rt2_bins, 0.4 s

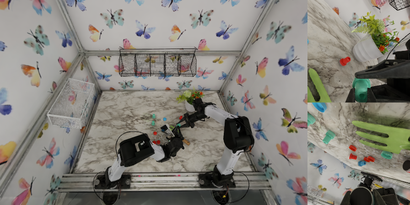R 316 -112 110, -10 76 -64, -76 -47 -45, 25. L 288 -93 114, 94 -31 -14, -8 -61 79, 16. Camera -128 75 887, 64 -1 -77, -1 -100 1

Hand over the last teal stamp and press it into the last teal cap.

0 127 127 128 127 128 128 139 128 129 128 128 128 128 254
